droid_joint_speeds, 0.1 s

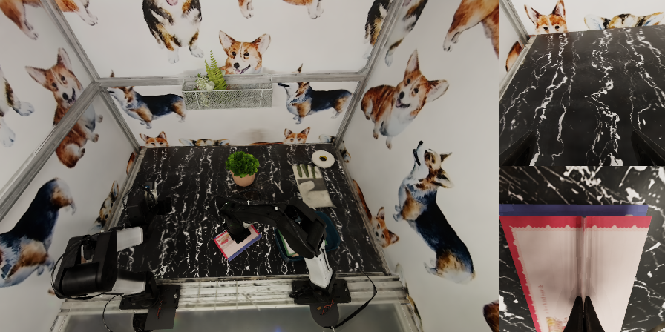R joints 55 113 81 -58 2 111, 202 -7 35, 1 -3 -100, -81 -58 1, 2. L joints 7 82 21 35 4 7, 371 344 85, 89 5 -45, 2 -100 -8, 93. Camera -128 -49 884, 64 -1 -77, -3 -100 -1

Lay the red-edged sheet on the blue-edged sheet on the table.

[0.00, 0.00, 0.00, 0.00, 0.00, 0.00, 1.00, 0.00, 0.00, 0.00, 0.00, 0.00, 0.00, 0.00]
